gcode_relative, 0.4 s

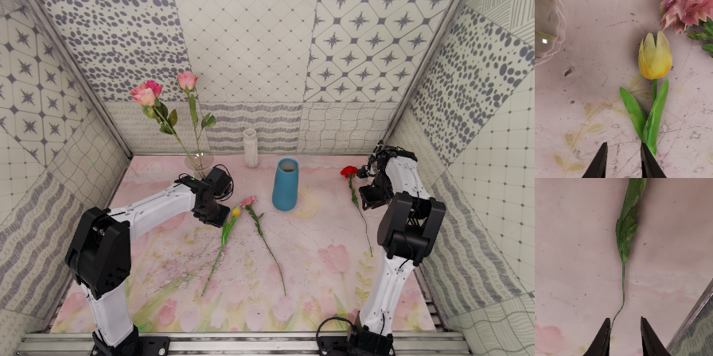R 418 -432 72, -2 0 -100, 21 -98 -1, 28. L 363 109 64, 19 -5 -98, -35 -94 -2, 31. Camera -46 -60 800, 63 0 -77, 0 -100 1

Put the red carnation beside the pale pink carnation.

T1 G91 G1 X1.8 Y-1.0 Z-39.9 A0.1 B-0.2 C-0.5 S28.7
T2 G91 G1 X-0.2 Y-25.0 Z-25.1 A-3.7 B-2.3 C-1.0 S31.6
